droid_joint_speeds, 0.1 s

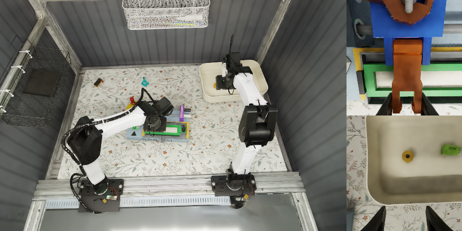R joints 0 104 90 -46 0 -1, 456 -300 158, 48 1 -87, 2 -100 0, 55. L joints -49 103 76 -53 -9 -43, 261 42 82, 24 -3 -97, -10 -99 1, 32. Camera -182 -48 959, 50 1 -86, -3 -100 -3

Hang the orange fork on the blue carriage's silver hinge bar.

[0.00, 0.00, 0.00, 0.00, 0.00, 0.00, 0.41, -0.01, 0.02, 0.01, 0.04, -0.01, -0.06, 0.77]
